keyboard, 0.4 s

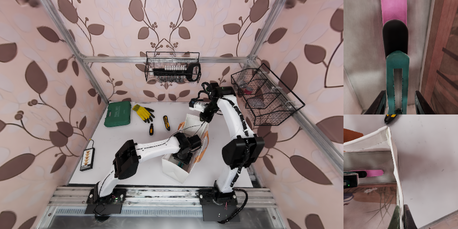R 181 569 424, -21 97 14, 49 -2 87, 4. L 65 740 234, 9 99 -5, 88 -10 -46, 39. Camera 798, 0 78 63, 100 0 0

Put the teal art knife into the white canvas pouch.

R> w1 x4 L> d9 r96 w18 i9 q1 l5
